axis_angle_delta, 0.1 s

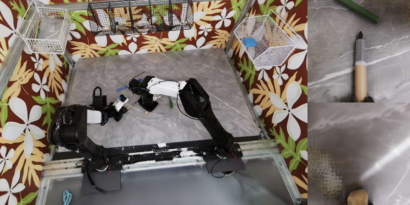R 284 49 13, 0 1 -100, -69 -72 0, 17. L 297 188 13, 46 -59 -67, -80 -61 -2, 10. Camera -169 43 857, 51 -3 -86, -9 -100 -2

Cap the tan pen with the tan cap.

right position: 0.0 0.0 0.7; gripper: 0.0
left position: -0.1 -0.1 0.3; rotation: -0.55 0.84 -0.02 0.4; gripper: 0.0
